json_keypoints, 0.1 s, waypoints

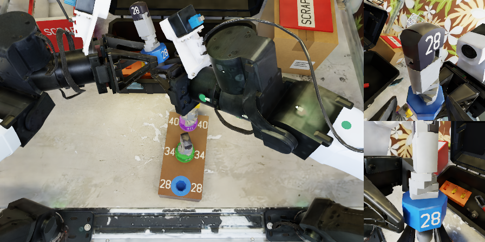R 256 33 301, 53 72 -45, 70 -67 -24, 20. L 274 59 321, 25 -96 -8, -76 -25 60, 63. Camera 4 9 721, 35 -2 -94, -1 -100 2
{"right": {"points": [192.8, -53.4, 355.6, 242.0, 46.1, 305.9, 270.1, 19.5, 296.3]}, "left": {"points": [243.4, 174.6, 330.1, 242.2, 48.6, 345.7, 305.5, 69.1, 296.4]}}

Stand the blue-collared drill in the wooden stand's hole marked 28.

{"right": {"points": [192.7, -52.6, 356.8, 246.8, 41.7, 304.3, 265.2, 23.9, 297.9]}, "left": {"points": [245.4, 171.0, 338.4, 244.7, 45.2, 356.9, 309.9, 65.8, 307.4]}}
